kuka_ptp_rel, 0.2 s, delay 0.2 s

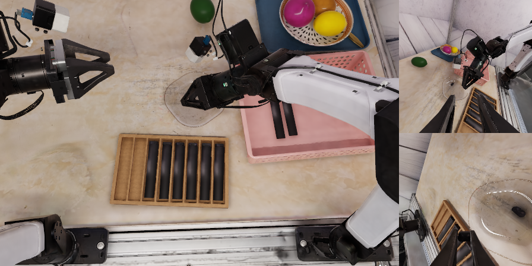R joints 36 107 68 -19 -33 16, 310 25 95, 6 70 -71, 50 -64 -59, 19. L joints 6 76 51 -22 75 24, 302 178 250, 29 -93 -20, -87 -35 35, 33. Camera -5 16 710, 36 -2 -93, -1 -100 1

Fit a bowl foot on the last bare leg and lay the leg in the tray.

R: PTP_REL {A1 0.21, A2 0.28, A3 -9.37, A4 19.52, A5 -1.48, A6 18.62}
R: GRIP(11.8)
